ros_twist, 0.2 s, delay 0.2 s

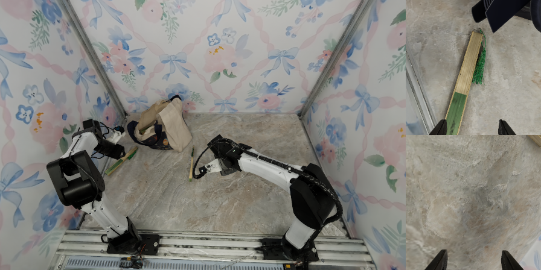R 322 -56 110, 43 8 -90, 83 35 43, 51. L 379 460 99, 33 -7 -94, -30 -95 -4, 50. Camera -94 2 850, 62 4 -78, 3 -100 -3

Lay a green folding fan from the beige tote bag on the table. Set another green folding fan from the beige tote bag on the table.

right_twist: {linear: {x: -0.022, y: 0.189, z: -0.023}, angular: {x: -0.60, y: 0.42, z: 1.36}}
right_gripper: {position: 0.050}
left_twist: {linear: {x: 0.000, y: 0.000, z: 0.000}, angular: {x: 0.01, y: 0.02, z: -0.02}}
left_gripper: {position: 0.050}
